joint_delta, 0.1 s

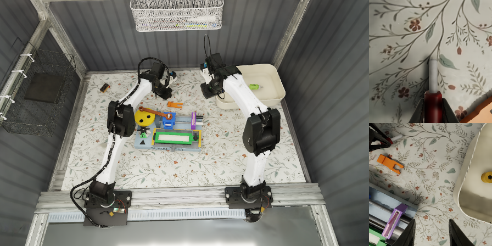R joints 18 108 101 -58 0 -4, 431 -157 182, 40 15 -90, 38 -93 1, 43. L joints -21 152 138 -51 12 17, 551 47 20, 30 -34 -89, -67 -74 6, 19. Camera -182 -48 959, 50 1 -86, -3 -100 -3

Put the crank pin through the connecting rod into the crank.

R500500500500500500501 L533445508389594323481
